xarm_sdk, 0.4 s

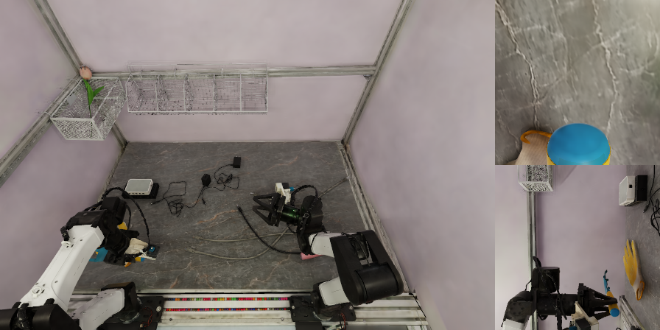R 279 -101 185, 35 94 0, -2 0 -100, 61. L 138 306 98, -1 -5 -100, -99 14 1, 23. Camera -121 -73 878, 64 0 -77, 0 -100 -1
right.set_servo_cartesian([278.6, -101.1, 184.9, -90.2, 1.2, -20.5])
right.set_gripper_position(562)
left.set_servo_cartesian([138.4, 306.4, 97.9, 179.7, -3.0, -98.1])
left.set_gripper_position(215)

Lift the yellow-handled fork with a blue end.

right.set_servo_cartesian([278.6, -101.1, 185.2, -90.2, 1.3, -20.4])
right.set_gripper_position(557)
left.set_servo_cartesian([178.1, 193.9, 169.4, 207.8, -16.2, -120.1])
left.set_gripper_position(0)
